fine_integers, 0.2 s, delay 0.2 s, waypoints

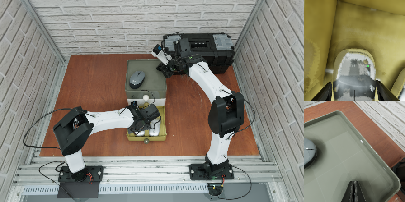R 457 -73 222, 44 62 -66, 83 -55 4, 0. L 227 39 35, 30 6 -95, 22 -98 0, 66. Camera -141 -39 908, 51 1 -86, -1 -100 -2
45749,-7294,22239,-22548,-12306,-10552,0,22675,3907,3450,-30535,-3328,-4865,6572

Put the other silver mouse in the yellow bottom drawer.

44869,-6572,21060,-22353,-12315,-9772,0,22676,3855,8000,-30523,-3376,-4753,6499
